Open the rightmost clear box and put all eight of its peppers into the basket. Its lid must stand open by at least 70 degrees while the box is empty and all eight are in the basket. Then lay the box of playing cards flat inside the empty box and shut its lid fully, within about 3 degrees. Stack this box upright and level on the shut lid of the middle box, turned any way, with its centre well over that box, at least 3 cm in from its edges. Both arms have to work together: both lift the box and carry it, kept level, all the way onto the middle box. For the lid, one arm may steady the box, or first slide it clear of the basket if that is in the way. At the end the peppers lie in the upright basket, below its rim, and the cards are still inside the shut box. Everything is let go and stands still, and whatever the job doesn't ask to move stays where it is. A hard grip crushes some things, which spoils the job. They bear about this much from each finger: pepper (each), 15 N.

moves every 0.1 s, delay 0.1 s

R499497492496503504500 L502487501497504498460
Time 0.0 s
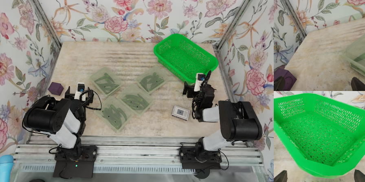C559 R582698382501531595600497500094 L423695370477513596592535517094

R498494483491507508500 L504475502493507495460
R495491476487511512500 L509464506491510493460
R491494473484513515500 L517477508482514492469
R489507478479515517460 L527509511470516492479
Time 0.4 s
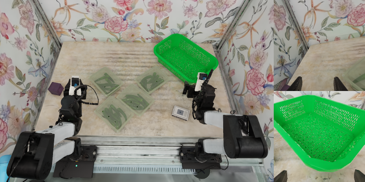C559 R579691377503535594600506495094 L424672372484503599595529515030

R489516481476516517460 L533523512467517492494
R486519485475517517460 L539522513470516491500
R482516487476518516460 L543514514476516490500
R479512489478518516460 L545512516480515489500
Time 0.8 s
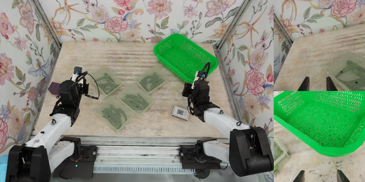C559 R573693375505552586597519483036 L432675377497528596597525495024

R479513490478519516479 L544510516482514489500
R480515490478519516500 L543509517484514489500
R479514490479519515500 L544506519486514489500
R476513491480519515500 L544505519487514488500
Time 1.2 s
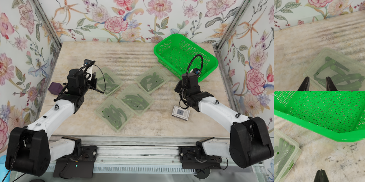C559 R563694375505568573590529467002 L445679383514545588597514478024

R474513491480519515500 L545506519487514488500
R473513492480519515500 L545506518488514488500
R472513492480518515500 L545507518488514488500
R469513492480517516500 L545507517488515488500
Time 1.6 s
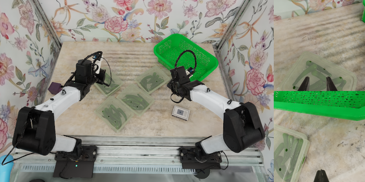C559 R553697376503580560578535448002 L457682390529554579593501464024

R468514492479517516500 L545507517487515488500
R473515492481515514500 L545507517487515488500
R478516491483513511500 L546508516487515488500
R487521491488509507500 L546510514487515488500
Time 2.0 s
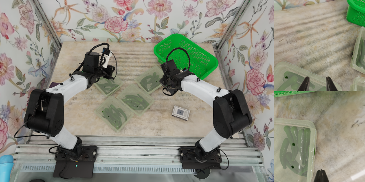C559 R543700377498588547564537433002 L469686397545560567587487453024

R493525494492505504500 L546511513487515489500
R497519495495503502500 L546511513486515489500
R499513496497502501500 L546510513486515488500
R500507496 L545510513486515488500
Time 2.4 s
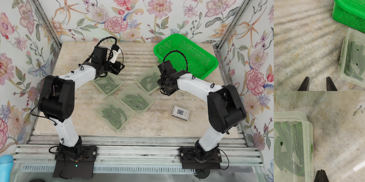C559 R541705376495591541559535427002 L482691404558562552579473445024

R501506496 L544511511485515488500
R501506495497500499500 L543511509485515489500
R501506495497500499500 L540510506485515490500
R502506495497500499500 L532508501487512492500
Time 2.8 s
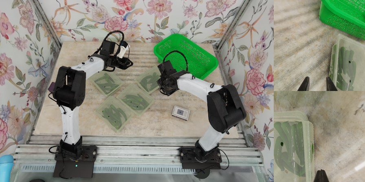C559 R540705377495591541558536427002 L495694411570561537568459439024

R502505495 L527506499488510493500
R502504496 L523505497489509494500
R501502497 L521504498491508494500
R501502498 L516504496492507495500
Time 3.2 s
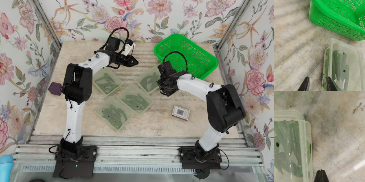C559 R541706376495592539558535426002 L502696414576559526560451437024

L514505494493506496500
L513503496494505496500
L514502497494505497500
L514503498494505497500
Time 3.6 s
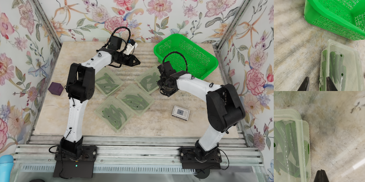C559 R541707375495592539558534426002 L505697415578558521557447437024

L514503498494505497500
L513504496494505497500
L510504495494504497500
L508504494495504497500
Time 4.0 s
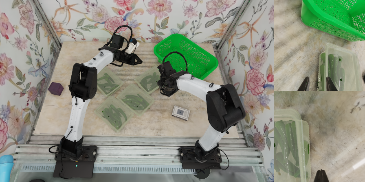C559 R541707375495592538558534426002 L508697417580558518554444437024

L506502494496503498500
L505501494497503498500
L505501495497502498500
L505501495498502498500
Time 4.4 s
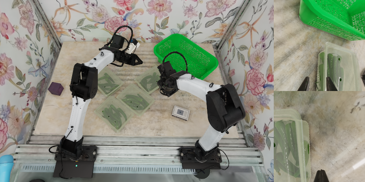C559 R541707375495592538558534426002 L508698416580557516553443438024

L505501496498502498500
L504501497
L502501499
hold
